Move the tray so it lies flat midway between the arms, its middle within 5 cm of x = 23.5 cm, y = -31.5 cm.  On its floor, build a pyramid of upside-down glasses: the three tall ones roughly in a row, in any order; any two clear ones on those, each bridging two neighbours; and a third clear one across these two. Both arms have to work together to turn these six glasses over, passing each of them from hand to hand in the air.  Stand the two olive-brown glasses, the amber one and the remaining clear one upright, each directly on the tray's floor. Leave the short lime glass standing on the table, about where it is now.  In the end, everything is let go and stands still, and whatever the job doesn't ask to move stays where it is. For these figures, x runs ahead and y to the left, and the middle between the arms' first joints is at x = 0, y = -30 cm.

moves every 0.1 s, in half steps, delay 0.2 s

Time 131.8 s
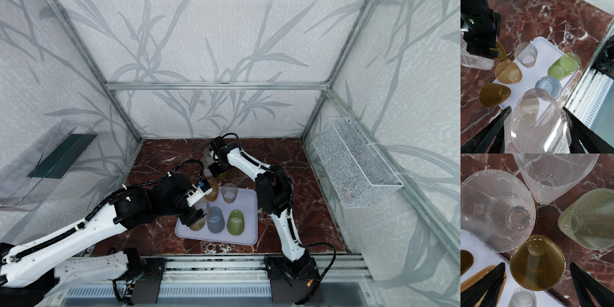C550 R487682372483594528583499556094 L472646309547582531556499417071

R493524509 L509508507504500495490
R495524506 L505508504
R498524506 L502508501
R499526504 L500506500
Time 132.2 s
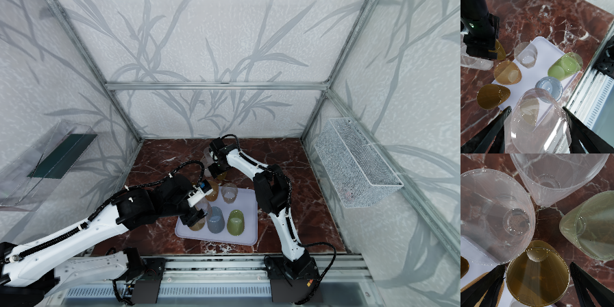C550 R486684373482594529583499556094 L473648309548582531556499417071

R496520505 L498504499
R496516505 L497504498
R496512505 L498504499
R498510506 L498504499
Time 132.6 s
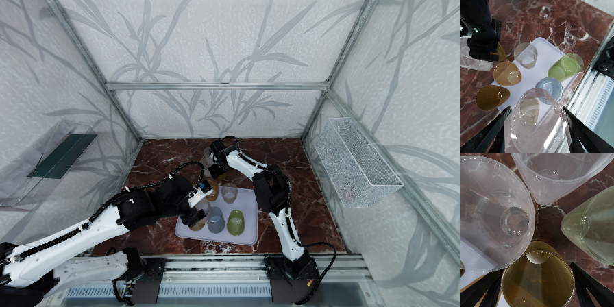C550 R486687373482594529583499556094 L473648310549581532556499417071

R499510504 L498504499
R499510504 L497502498
R498508503 L498504499
R499504502 L498504499
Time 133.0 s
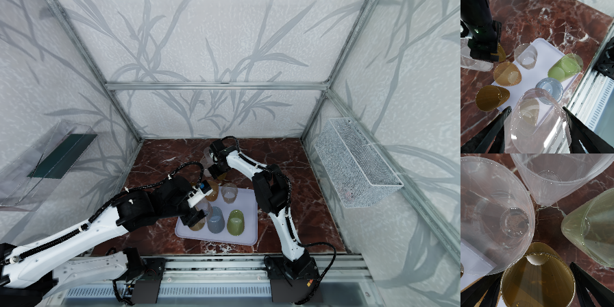C550 R486687373482594529583499556094 L473648310550580533556499417071

L498504499
L498504499
L498504499
L498504499
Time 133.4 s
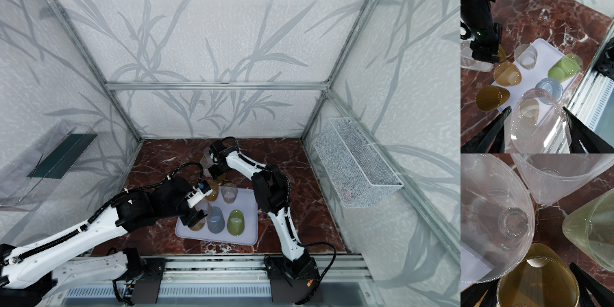C550 R486688374482594529583499556094 L473648310550580533556499417071

L498504499
R500498500500500500463 L498504499500500503525
R500498500500500500463 L498504499500500503525
R500498500500500500481 L498502499499500502517
R500498500500500500487 L500496500
R500498500500500500487 L502494501
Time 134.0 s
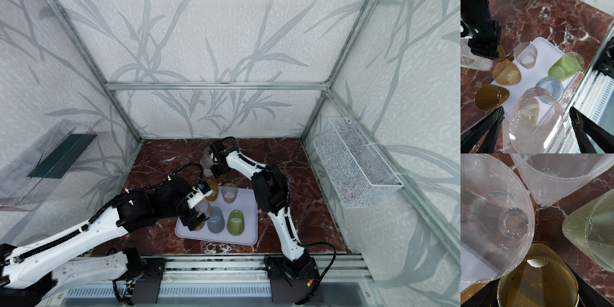C550 R486688374482594529583499556071 L473649309549581533556499417094

R500498500500500500487 L502494501
L502494501
L502494501
L504492501
L503492502
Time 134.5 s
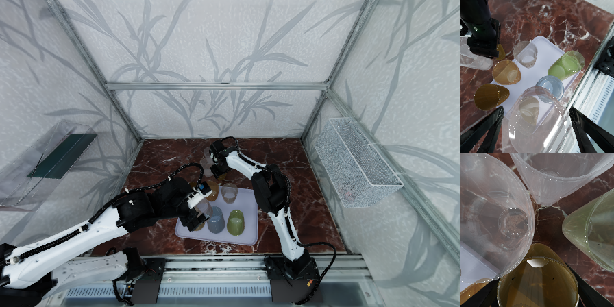C550 R486688374482594529583499556071 L472650309549581532556499417094

L503492502
L502494501
hold
hold
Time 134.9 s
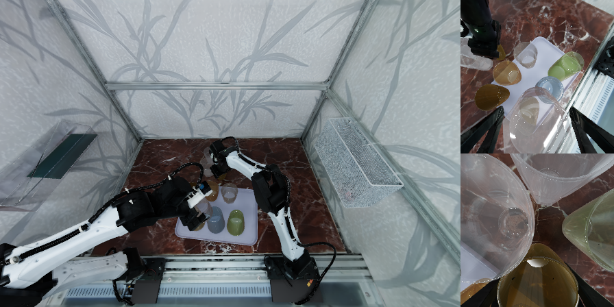C550 R486688374482594529583499556071 L473649309549581532556499417094

hold
R501480498 L491480495
R504462495 L483462489
R525432484500498500490 L466426494501498498500
R545404471502496501490 L450402502503494500500
R557392463503492502490 L451416531502490501500
